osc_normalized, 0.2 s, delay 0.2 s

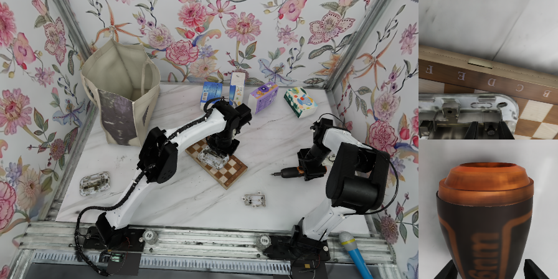R 274 -370 24, -2 0 -100, -99 -15 2, 61. L 317 -47 59, 0 1 -100, -48 -88 0, 20. Camera -150 -14 859, 55 2 -83, 4 -100 0

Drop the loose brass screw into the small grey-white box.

[0.040, -0.012, 0.130, -0.007, -0.047, 0.000, -0.29, 0.002, 0.004, 0.004, 0.000, 0.000, 0.000, 0.60]
